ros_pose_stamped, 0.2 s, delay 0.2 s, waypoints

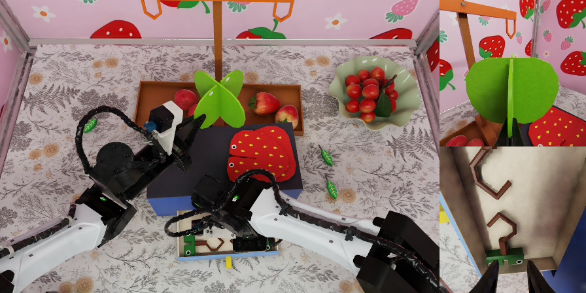R 187 -66 56, 8 -13 -99, 100 2 8, 34. L 352 41 255, 72 -69 2, -70 -72 0, 3. Camera 5 -6 867, 43 1 -90, 0 -100 -1
right_pose: {position: {x: 0.1869, y: -0.0661, z: 0.0562}, orientation: {x: 0.699, y: 0.711, z: -0.018, w: 0.074}}
right_gripper: {position: 0.0336}
left_pose: {position: {x: 0.3525, y: 0.0414, z: 0.2545}, orientation: {x: 0.649, y: -0.262, z: 0.662, w: 0.268}}
left_gripper: {position: 0.0027}

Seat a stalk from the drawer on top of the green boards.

right_pose: {position: {x: 0.1798, y: -0.0712, z: 0.0578}, orientation: {x: 0.686, y: 0.722, z: -0.044, w: 0.078}}
right_gripper: {position: 0.0337}
left_pose: {position: {x: 0.3525, y: 0.0414, z: 0.2554}, orientation: {x: 0.649, y: -0.264, z: 0.661, w: 0.270}}
left_gripper: {position: 0.0000}
